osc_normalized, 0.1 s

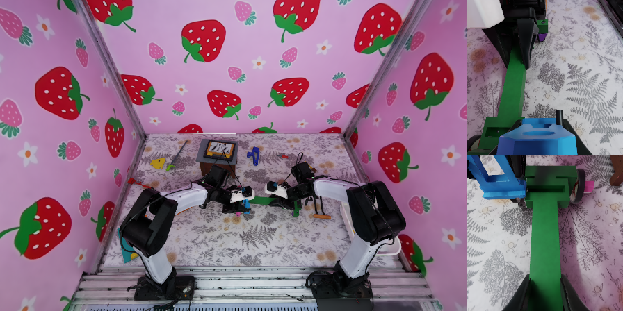R 312 -100 46, 8 71 -70, 99 -10 1, 28. L 276 15 82, -3 -78 -63, -99 9 -7, 39. Camera -122 61 885, 64 0 -77, -1 -100 -1

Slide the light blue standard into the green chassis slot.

[0.000, 0.000, 0.000, 0.000, 0.000, 0.000, 1.00, 0.000, 0.000, 0.000, 0.000, 0.000, 0.000, 1.00]
